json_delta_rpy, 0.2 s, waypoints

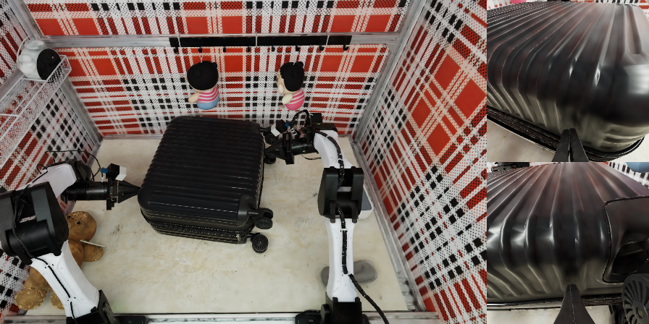R 523 -153 161, 10 93 -34, 99 -14 -8, 0. L 362 264 161, 23 -91 -35, -97 -23 -4, 0. Camera -122 -67 885, 64 0 -77, -1 -100 -1

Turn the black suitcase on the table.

{"right": {"position": {"x": -7.3, "y": 29.1, "z": 2.2}, "rotation": {"roll": 1.2, "pitch": -0.3, "yaw": 3.2}}, "left": {"position": {"x": -10.6, "y": -26.2, "z": -1.1}, "rotation": {"roll": -1.9, "pitch": 2.7, "yaw": -2.0}}}
